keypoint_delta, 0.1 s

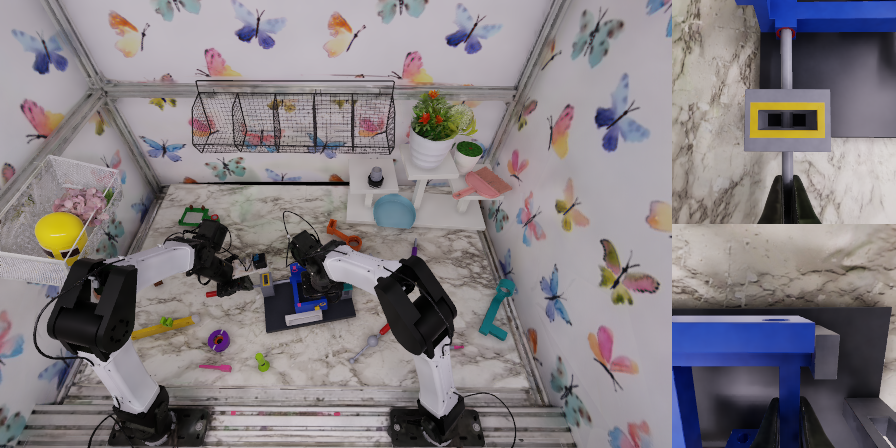R -31 830 449, -5 97 25, 98 0 19, 12. L -235 826 455, 46 88 12, 21 2 -98, 8. Camera 881, 1 77 63, 100 -1 0

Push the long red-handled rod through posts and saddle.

R498499499510500502486500498 L512500503499500507503500492
